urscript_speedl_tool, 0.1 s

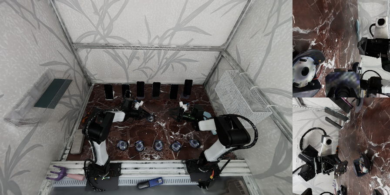R 199 740 461, -90 20 39, 24 97 5, 73. L 34 766 455, 92 37 12, 38 -92 -12, 19. Camera 854, 2 78 63, 100 -3 0

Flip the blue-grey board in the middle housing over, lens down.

speedl(in_tool([-0.030, -0.024, 0.086, 0.25, -0.27, 0.17]), a=5) # right
rq_move(62) # right
speedl(in_tool([0.011, 0.014, 0.005, -0.31, 0.13, -0.21]), a=5) # left
rq_move(237) # left
